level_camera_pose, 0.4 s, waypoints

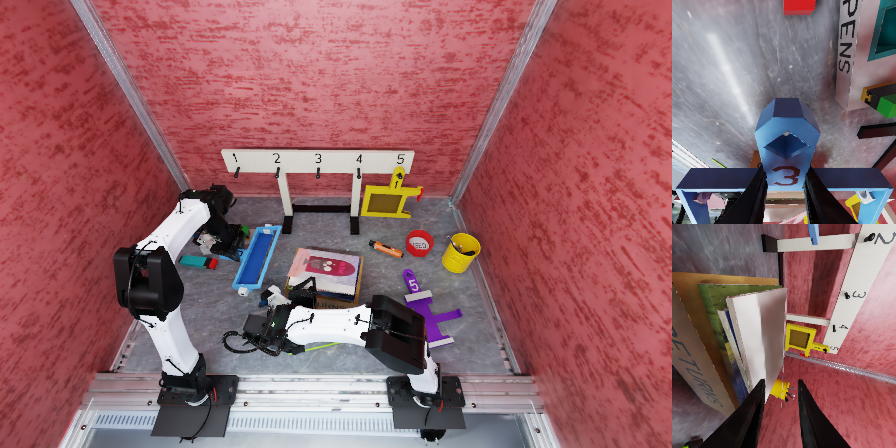R -66 712 359, 23 31 92, 2 -95 31, 30. L -308 748 486, 17 99 -2, 16 -1 99, 34. Camera 881, 0 77 63, 100 0 0
R483678340523531592502405531030 L423687372517599498516499599034

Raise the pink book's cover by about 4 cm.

R483679345523531592506405530030 L423687371517599498516499599000
